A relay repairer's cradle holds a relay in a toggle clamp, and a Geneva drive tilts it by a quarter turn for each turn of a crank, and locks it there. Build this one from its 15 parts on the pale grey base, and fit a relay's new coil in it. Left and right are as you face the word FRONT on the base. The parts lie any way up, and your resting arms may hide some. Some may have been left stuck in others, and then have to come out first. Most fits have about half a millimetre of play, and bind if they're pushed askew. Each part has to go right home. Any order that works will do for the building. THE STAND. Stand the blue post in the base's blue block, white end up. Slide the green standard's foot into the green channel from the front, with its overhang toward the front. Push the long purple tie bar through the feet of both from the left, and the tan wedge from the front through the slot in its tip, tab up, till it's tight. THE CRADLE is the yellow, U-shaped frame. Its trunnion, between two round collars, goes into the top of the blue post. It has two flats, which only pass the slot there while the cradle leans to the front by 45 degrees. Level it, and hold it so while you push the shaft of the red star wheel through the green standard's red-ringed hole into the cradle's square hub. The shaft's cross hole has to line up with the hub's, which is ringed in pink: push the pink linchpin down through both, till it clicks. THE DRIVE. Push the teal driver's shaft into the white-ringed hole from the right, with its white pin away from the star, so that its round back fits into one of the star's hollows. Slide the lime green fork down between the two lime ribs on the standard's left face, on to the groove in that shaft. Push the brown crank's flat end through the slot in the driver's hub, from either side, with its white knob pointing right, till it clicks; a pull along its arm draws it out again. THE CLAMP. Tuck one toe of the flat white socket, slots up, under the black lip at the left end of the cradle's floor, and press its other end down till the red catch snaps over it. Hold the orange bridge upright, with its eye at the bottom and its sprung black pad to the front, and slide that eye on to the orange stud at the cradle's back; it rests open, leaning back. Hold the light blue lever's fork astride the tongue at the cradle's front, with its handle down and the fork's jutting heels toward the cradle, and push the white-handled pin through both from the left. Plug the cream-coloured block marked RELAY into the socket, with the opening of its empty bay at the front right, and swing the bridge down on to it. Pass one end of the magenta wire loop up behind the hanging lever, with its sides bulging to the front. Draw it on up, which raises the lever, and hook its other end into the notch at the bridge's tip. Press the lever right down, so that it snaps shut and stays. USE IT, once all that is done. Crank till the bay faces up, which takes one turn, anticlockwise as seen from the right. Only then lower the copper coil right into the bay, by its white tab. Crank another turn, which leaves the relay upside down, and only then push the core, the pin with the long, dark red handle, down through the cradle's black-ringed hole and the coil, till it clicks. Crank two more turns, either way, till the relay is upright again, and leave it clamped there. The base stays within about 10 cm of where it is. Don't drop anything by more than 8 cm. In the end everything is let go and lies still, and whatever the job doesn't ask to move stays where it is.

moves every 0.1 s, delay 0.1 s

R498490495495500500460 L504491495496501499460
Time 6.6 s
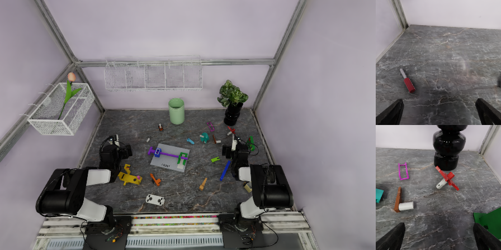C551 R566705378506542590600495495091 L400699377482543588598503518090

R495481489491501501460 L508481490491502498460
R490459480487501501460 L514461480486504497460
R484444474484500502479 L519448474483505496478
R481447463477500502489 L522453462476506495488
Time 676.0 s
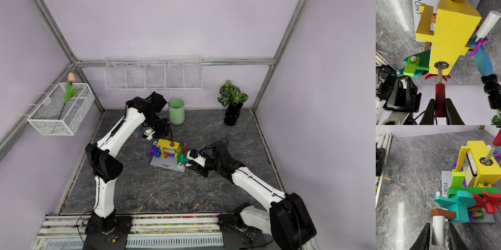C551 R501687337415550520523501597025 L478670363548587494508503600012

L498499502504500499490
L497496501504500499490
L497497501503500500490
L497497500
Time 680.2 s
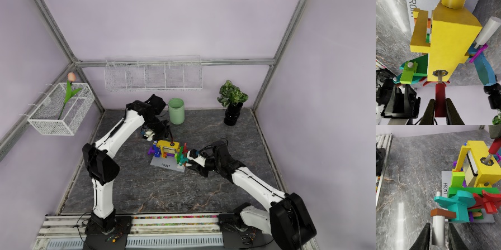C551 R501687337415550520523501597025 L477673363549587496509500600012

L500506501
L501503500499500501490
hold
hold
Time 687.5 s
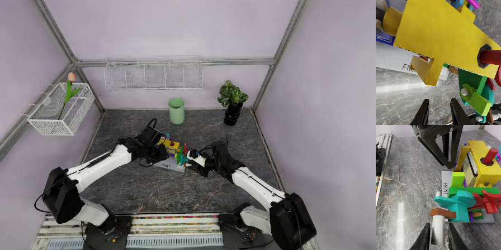C551 R501687337415550520523501597025 L470688351540587527589456509026

L504482507524524503500
L505482508524524503500
L505483507524524503500
L505482507524524503500
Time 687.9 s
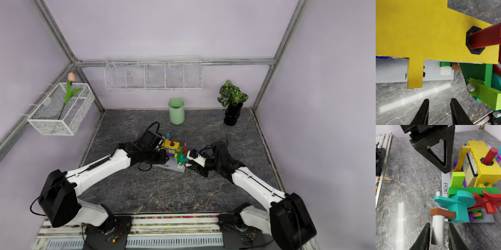C551 R501687337415550520523501597025 L471690350541586531591463482026

L505482507525524503500
L506481508525524502500
L507481508525524502500
L507481509525524503500
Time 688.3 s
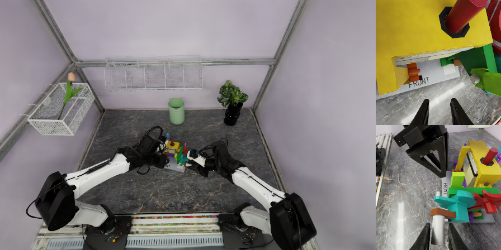C551 R501687337415550520523501597025 L471692349543583534586473456026

L508481508525524503500
L508481508525524503500
L508481508525524503500
L509480508525523502500
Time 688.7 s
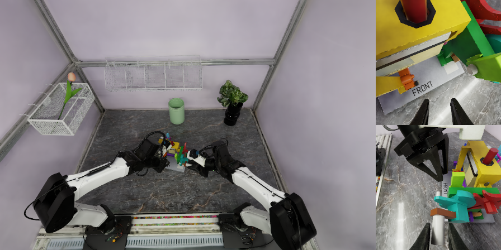C551 R501687337415550520523501597025 L472695348546581537575488434026

L510480508525523502500
L510480507525524502500
L511479508526524502500
L511479508526524502500
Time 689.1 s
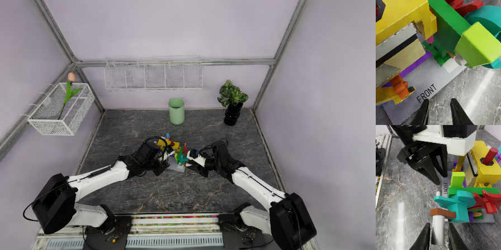C551 R501687337415550520523501597025 L473697347548578539558505419026

L511479507526523502500
L512479507526523502500
L512480507526523502500
L512480508526523502500
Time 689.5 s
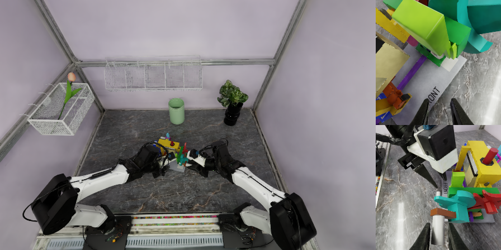C551 R501687337415550520523501597025 L474700346551576541539523411026

L513481508526523502500
L514481508525523502500
L514482507525524502500
L515484506525524503500
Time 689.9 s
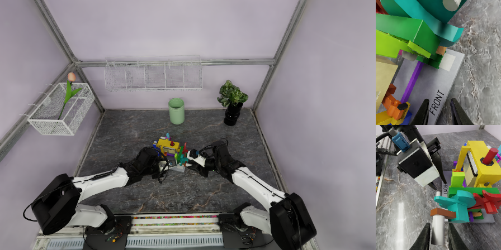C551 R501687337415550520523501597025 L475701345554572544517542411026

L514487506525523503500
L515487506525523504500
L516487506525523503500
L517485506525523503500
